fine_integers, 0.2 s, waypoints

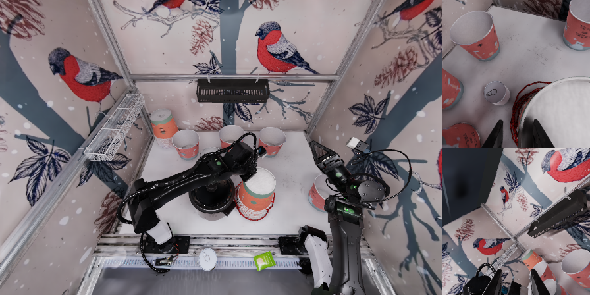R 220 -253 439, 78 51 35, 59 -44 -68, 27. L 256 -78 248, 45 -61 -66, -86 -50 -12, 27. Camera -152 55 849, 66 1 -75, 1 -100 0
22007,-25325,43871,-13578,1603,-15029,2675,25568,-7804,24757,22240,-13531,10960,2695

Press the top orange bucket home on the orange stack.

22008,-25326,43870,-13586,1616,-15012,2672,25178,-7199,28421,22319,-13786,10805,2738
